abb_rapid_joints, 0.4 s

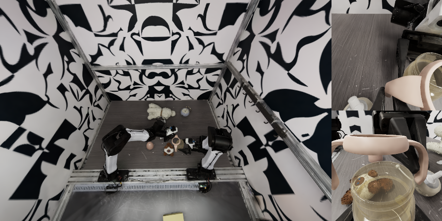R joints -13 103 15 9 -83 -78, 199 -179 53, 24 96 -12, 97 -24 0, 67. L joints -48 114 62 22 33 20, 257 -138 91, 3 -89 -46, -100 -3 -1, 9. Camera -135 -57 893, 64 -1 -77, -2 -100 0
T_ROB_R: MoveAbsJ [-12.5,103.1,15.1,9.1,-82.8,-78.4], vmax, fine, tool0;
T_ROB_R: g_MoveTo 67.0;
T_ROB_L: MoveAbsJ [-47.7,114.4,61.6,21.6,32.6,20.2], vmax, fine, tool0;
T_ROB_L: g_MoveTo 8.6;

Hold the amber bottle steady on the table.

T_ROB_R: g_MoveTo 56.5;
T_ROB_L: MoveAbsJ [-49.2,118.7,65.3,26.3,33.3,20.3], vmax, fine, tool0;
T_ROB_L: g_MoveTo 0.0;
